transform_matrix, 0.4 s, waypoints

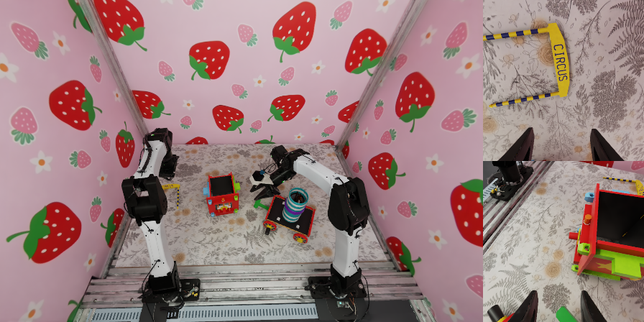R 308 -10 166, -28 76 -58, 94 35 1, 41. L 446 380 131, 14 14 -98, 99 1 14, 52. Camera -132 66 863, 67 -2 -74, -2 -100 1
right matrix: -0.207 0.937 -0.280 0.308 0.544 0.349 0.763 -0.010 0.813 0.006 -0.582 0.166; gripper: 0.041
left matrix: -0.034 0.990 0.137 0.446 0.990 0.015 0.141 0.380 0.138 0.141 -0.980 0.131; gripper: 0.052

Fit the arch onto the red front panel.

right matrix: -0.207 0.937 -0.281 0.308 0.543 0.349 0.764 -0.010 0.813 0.006 -0.582 0.166
left matrix: -0.138 0.990 0.029 0.460 0.990 0.138 0.008 0.402 0.004 0.030 -1.000 0.069; gripper: 0.053
